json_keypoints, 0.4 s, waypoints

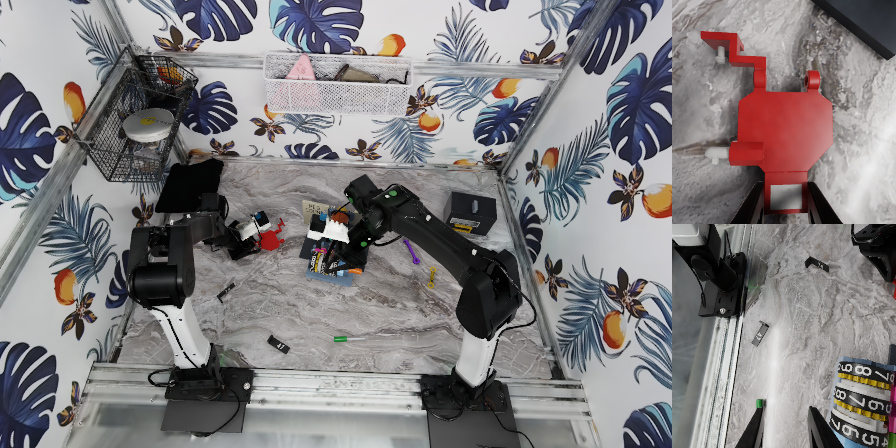R 240 30 203, -29 64 -71, 94 6 -34, 30. L 385 259 27, 28 -45 -85, -85 -53 -1, 28. Camera -144 17 936, 56 0 -83, 3 -100 2
{"right": {"points": [275.8, -47.7, 287.3, 217.1, 28.2, 211.0, 263.9, 31.0, 194.1]}, "left": {"points": [350.4, 313.3, 128.6, 364.2, 246.8, 26.8, 404.8, 272.0, 27.1]}}

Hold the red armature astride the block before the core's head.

{"right": {"points": [275.8, -47.7, 287.3, 216.6, 28.1, 211.1, 264.6, 31.0, 193.8]}, "left": {"points": [341.3, 314.1, 157.0, 366.7, 251.3, 56.4, 395.7, 269.2, 58.3]}}
